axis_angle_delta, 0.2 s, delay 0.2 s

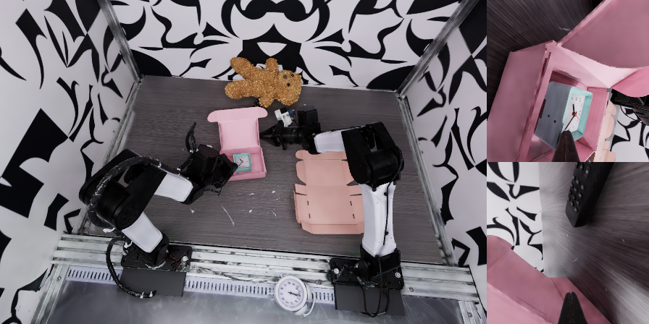R 437 19 50, 16 92 -36, 4 -37 -93, 0. L 311 103 39, 62 -53 -58, 35 -47 81, 0. Camera -120 46 840, 49 3 -87, 8 -100 1

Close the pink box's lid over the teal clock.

right position: -0.4 1.4 1.0; rotation: 1.00 0.05 0.04 6.2
left position: 0.0 0.0 0.0; rotation: -0.60 0.46 0.66 0.6
